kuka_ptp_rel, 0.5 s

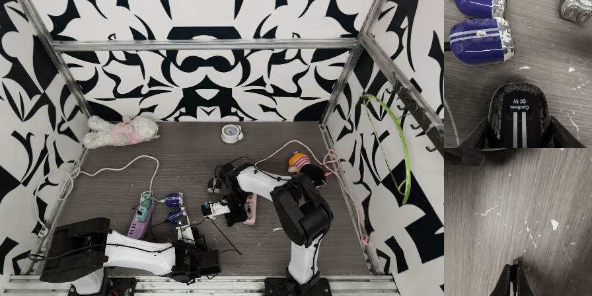R joints 35 106 66 -56 -17 -67, 215 -97 28, -25 19 -95, 95 21 -21, 9. L joints -81 101 49 -30 -43 -93, 150 34 27, 67 1 -74, 18 -97 15, 57. Camera -132 -67 891, 63 0 -78, 0 -100 0

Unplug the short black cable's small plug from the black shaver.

R: PTP_REL {A1 0.10, A2 1.60, A3 0.60, A4 -0.13, A5 0.06, A6 0.43}
R: GRIP(0.0)
L: PTP_REL {A1 -0.10, A2 3.19, A3 0.92, A4 -0.16, A5 -0.15, A6 -0.31}
L: GRIP(15.5)
